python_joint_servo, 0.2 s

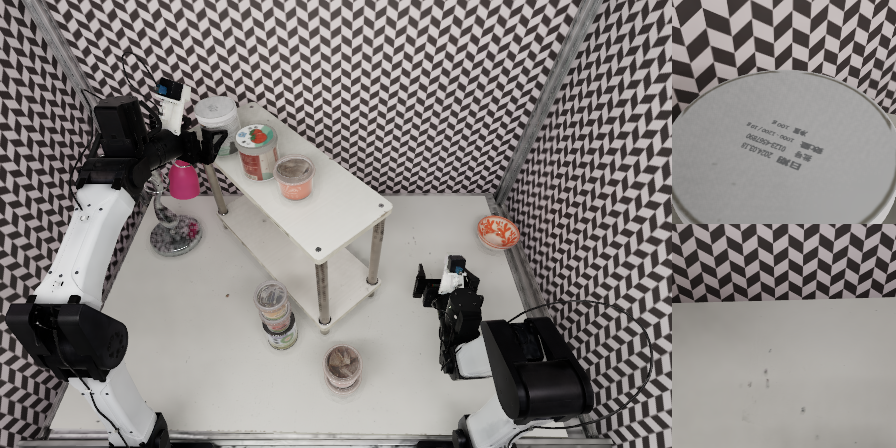R joints 4 91 14 68 5 2, 377 -297 127, 98 -4 -18, -4 -100 0, 90. L joints -1 105 116 -27 24 8, 539 227 419, 87 -42 -27, -44 -90 -1, 89. Camera -107 -48 883, 64 0 -77, 0 -100 -1
right.servo_j([0.063, 1.588, 0.246, 1.178, 0.094, 0.027])
right.gripper.move(0.090)
left.servo_j([-0.016, 1.832, 2.028, -0.476, 0.419, 0.140])
left.gripper.move(0.089)

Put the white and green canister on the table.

left.servo_j([-0.042, 1.892, 2.081, -0.446, 0.381, 0.113])
left.gripper.move(0.090)
